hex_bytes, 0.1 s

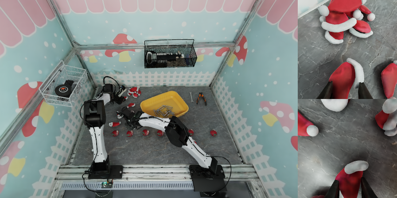R -136 856 434, -26 91 32, 75 -2 66, 30. L -229 842 674, 41 75 51, 78 -1 -62, 35. Camera 884, 0 78 63, 100 0 0

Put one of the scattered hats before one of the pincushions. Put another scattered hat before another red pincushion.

7F1801812800800800B968127FD7F4808808800AD5
